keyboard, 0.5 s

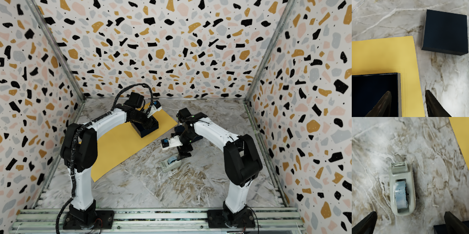R 15 772 425, -43 90 -11, -34 -5 94, 88. L -103 760 597, 53 77 35, 58 -3 -82, 47. Camera 875, 2 77 64, 100 -2 0

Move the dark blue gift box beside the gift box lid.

R> a15 f11 s12 q4 l3 z5 L> a7 f11 w3 k1 q1 j1 x1
